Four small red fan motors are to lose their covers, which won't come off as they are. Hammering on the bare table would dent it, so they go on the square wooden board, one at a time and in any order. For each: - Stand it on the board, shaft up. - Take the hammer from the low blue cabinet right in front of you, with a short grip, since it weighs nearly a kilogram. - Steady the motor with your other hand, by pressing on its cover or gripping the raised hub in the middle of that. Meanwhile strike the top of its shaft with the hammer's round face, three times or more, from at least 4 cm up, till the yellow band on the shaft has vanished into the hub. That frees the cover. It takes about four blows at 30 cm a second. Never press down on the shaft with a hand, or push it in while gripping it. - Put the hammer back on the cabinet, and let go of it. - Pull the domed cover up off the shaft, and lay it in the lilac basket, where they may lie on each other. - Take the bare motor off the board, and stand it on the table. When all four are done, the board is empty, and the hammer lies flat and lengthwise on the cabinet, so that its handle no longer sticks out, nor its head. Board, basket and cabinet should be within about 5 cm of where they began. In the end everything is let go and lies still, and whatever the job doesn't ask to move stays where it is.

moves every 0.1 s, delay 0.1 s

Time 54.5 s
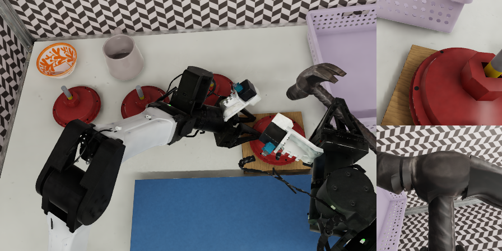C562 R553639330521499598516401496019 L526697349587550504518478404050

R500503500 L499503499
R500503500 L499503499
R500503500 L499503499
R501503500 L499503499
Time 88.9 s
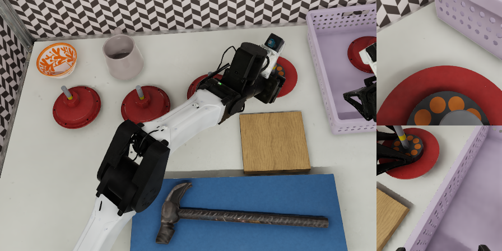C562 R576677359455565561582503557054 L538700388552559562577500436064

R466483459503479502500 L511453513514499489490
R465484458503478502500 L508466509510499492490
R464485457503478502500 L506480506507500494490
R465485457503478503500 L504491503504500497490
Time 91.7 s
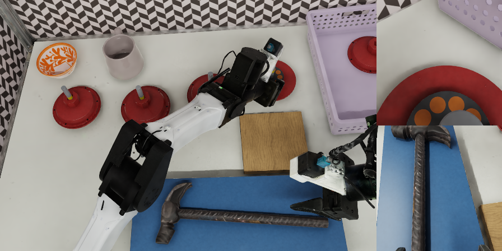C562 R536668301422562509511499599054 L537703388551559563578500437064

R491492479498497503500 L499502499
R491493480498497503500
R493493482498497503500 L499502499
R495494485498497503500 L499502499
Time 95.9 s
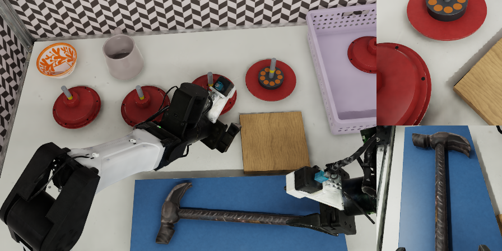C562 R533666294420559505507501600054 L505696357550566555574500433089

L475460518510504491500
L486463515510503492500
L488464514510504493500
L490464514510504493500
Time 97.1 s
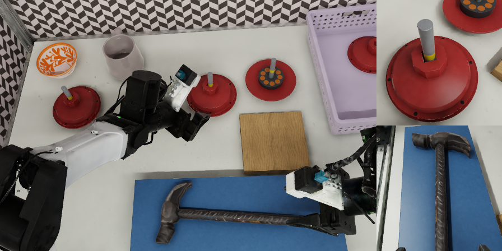C562 R533666294420559505507501600054 L489692363555563555572498430089

L493468510508501495500
L496468509508501495500
L499469508508501495500
L501470508508501495500
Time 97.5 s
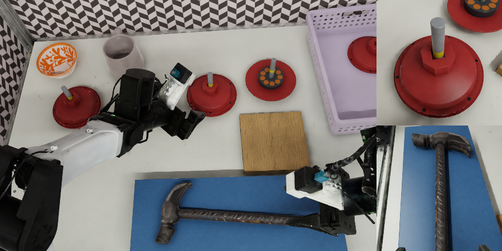C562 R533666294420559505507501600054 L487692364555563555572498430089

L501470508508501495500
L501470508508501495500
L500470508508501495500
L500473508508500496500
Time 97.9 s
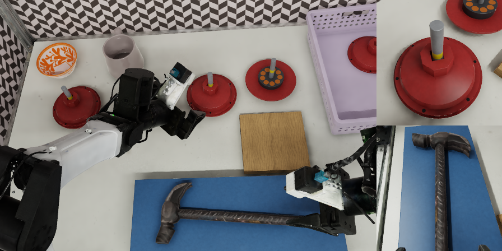C562 R533666294420559505507501600054 L487690364556562555571498430089

L501480507506500497500
L502489506504500498500
L502495504
L501497503
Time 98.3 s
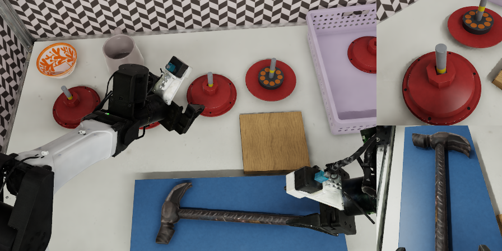C562 R533666294420559505507501600054 L487685365558557558571499429089

L501498503
L501498503
L500499502
hold
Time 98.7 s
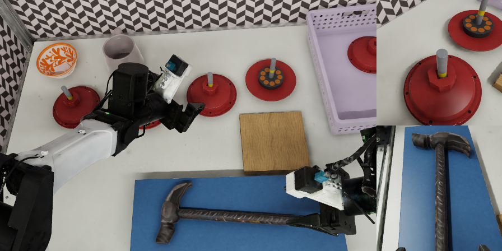C562 R533666294420559505507501600054 L487684365559556558571500429089

L499503500
L499503499
L500503499
L499503499
L499503500
L500503500
L506510506
L513516513
L519522519
L522526520
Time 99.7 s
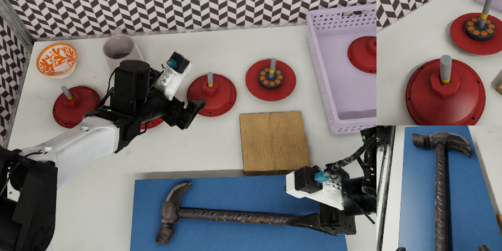C562 R533666294420559505507501600054 L488685368559556559571500429089

L517518512
L516515512
L514512513
L515514515
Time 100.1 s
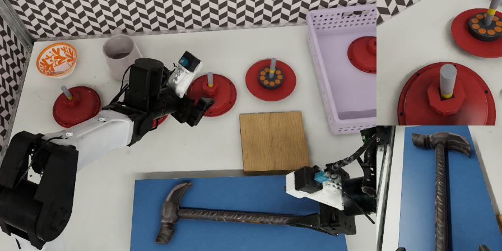C562 R533666294420559505507501600054 L493691373559556558570500429089

L512514508
L510514505
L510511505
L510511507
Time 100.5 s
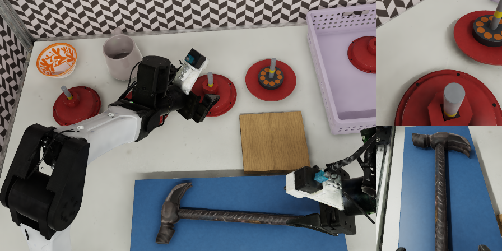C562 R533666294420559505507501600054 L496693376559556559571500429089

L510512506
L509513505
L509513505
L509513505
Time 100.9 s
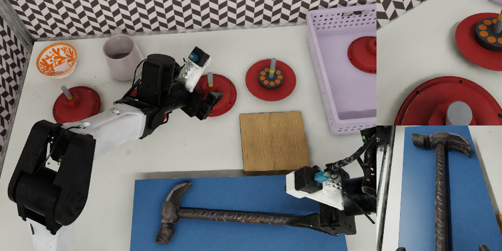C562 R533666294420559505507501600054 L498694378559556559571501429089

L508511503
L506510501
L505508500
L504508500
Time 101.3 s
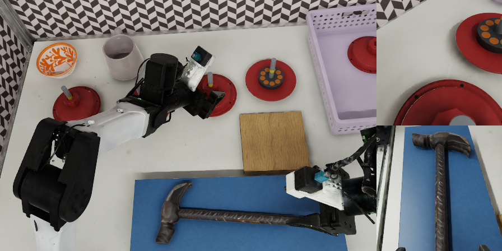C562 R533666294420559505507501600054 L499695379559556559571501429089

L504508500
L503508499
L502505499
hold
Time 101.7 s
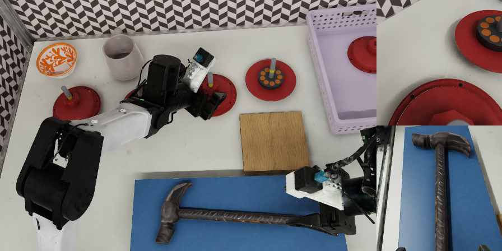C562 R533666294420559505507501600054 L500697379558557559571500430089

hold
hold
L500500500500500500460
L500500500500500500460
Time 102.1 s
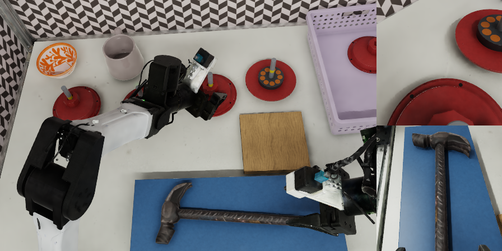C562 R533666294420559505507501600054 L500698379558557559571500430080

L500500500500500500460
L500500500500500500460
L500500500500500500460
L500500500500500500463
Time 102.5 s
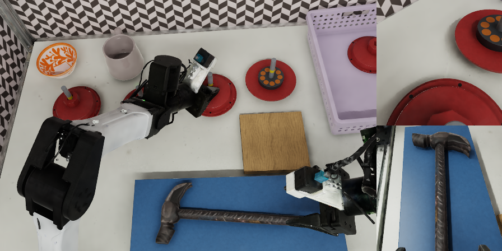C562 R533666294420559505507501600054 L500697379558557559571500430038

L500500500500500500463
L500500500500500500463
L502485504504501498490
L505471509508501496490
L507460512511501494490
L509447514515502492490
L511432517519502490490
L513422520522502488490
L512423520522502489490
L513423519522502489490
L512424519521502489490
L512425518521502489490
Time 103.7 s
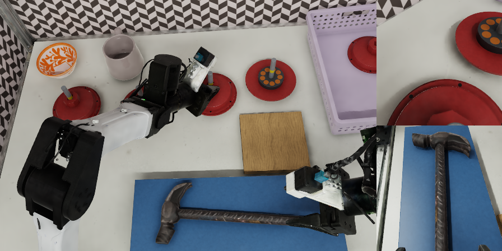C562 R533666294420559505507501600054 L500697380558556559571500430038

L512425518521502489490
L512425518521502489490
L511428517520502489490
L509426513519503490490
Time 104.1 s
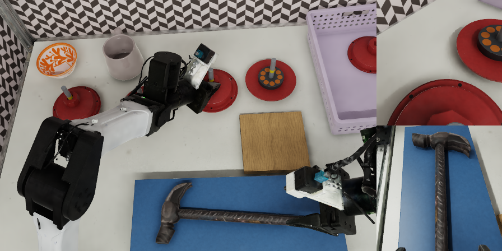C562 R533666294420559505507501600054 L501694381559553561571501430038

L507427508516504492490
L508428502513510494490
L509433496510514497490
L507452492506514500490
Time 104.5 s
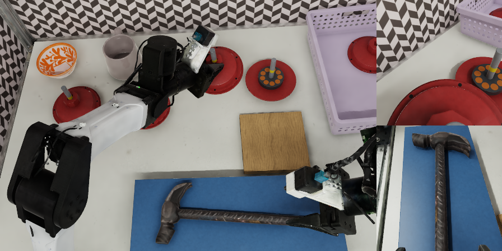C562 R533666294420559505507501600054 L504676384565542563568505427038

L510472484504514501490
L514488477502514503490
L520499472500516503490
L524501470501518503490
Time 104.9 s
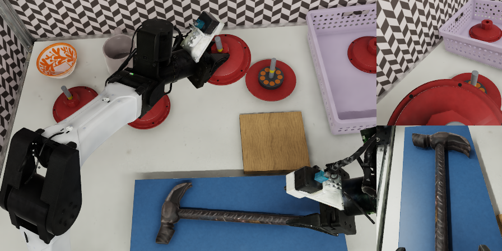C562 R533666294420559505507501600054 L507667381572541556559507419038

L529497468502520502490
L531494468504521501490
L530493469504521500490
L529496470504521500490
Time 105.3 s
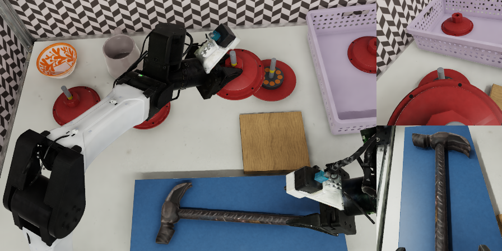C562 R533666294420559505507501600054 L515668372579544543544508411038

L528501470502521500490
L527505469501521501490
L528510468500521501490
L528517468499521502490
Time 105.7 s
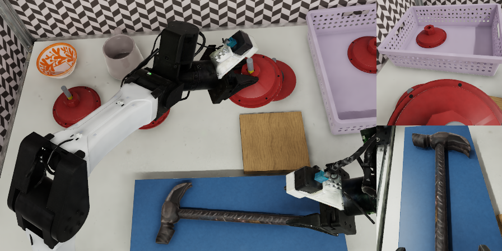C562 R533666294420559505507501600054 L524664364586542530528511405038

R489505501499500498500 L528524467498521502490
R479511502499500496500 L528530468497521503490
R471516503499500494500 L527536469495519503490
R470521507499502493500 L526537469495518503490
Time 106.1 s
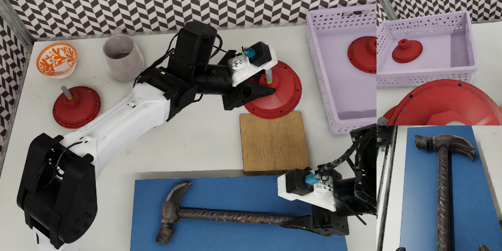C562 R528666293420560503504500600054 L532663356589542516511514402038

R470525509498504492500 L521539474495516503490
R470526511498505492500 L516540478495514502490
R470525511499505492500 L509539485496511502490
R470524512499505492500 L505538490496508501490
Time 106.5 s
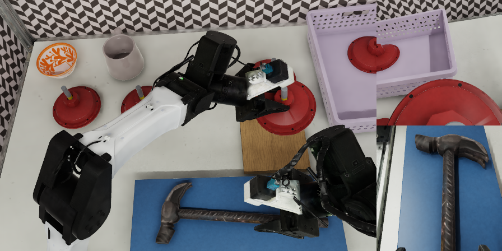C562 R518672293425566501502501600054 L539669350590544505499513401038

R470523512500505493500 L502534493496506501490
R469520513501505494500 L502533494496505500490
R467516514502505494500 L499540492494504503490
R466515514503504495500 L496549491491503506490
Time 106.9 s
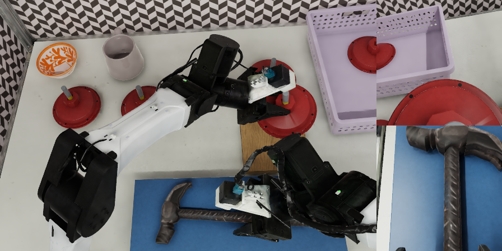C562 R509680293432573500503504600054 L540672350590544504498514401038

R469516513503504495500 L493557489489503508490
R474517512502504496500 L491560488488502509490
R478515511502503497500 L490559488488502510490
R485509510502503498500 L491552489489502509490
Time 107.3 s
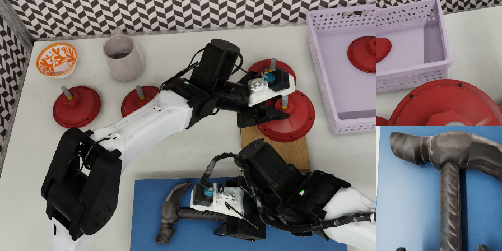C562 R501686294436577501505503600054 L539677349588546503497511401038

R487507508502502500500 L492548489490501508490
R488507507 L492546489490501508490
R487509506 L492545489490501508490
R488510505 L491545489490501508490
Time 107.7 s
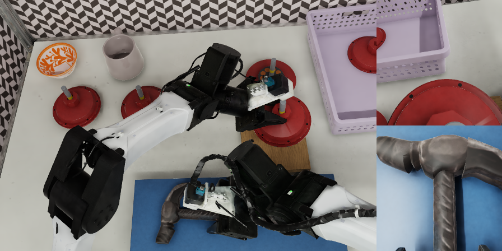C562 R498688296437578502506503600054 L538680349587549503498509400038

R488509505 L491547489489501508490
R489509505 L491548488489501508490
R489509504 L491549488488501508490
R490507504 L491547487489502508490
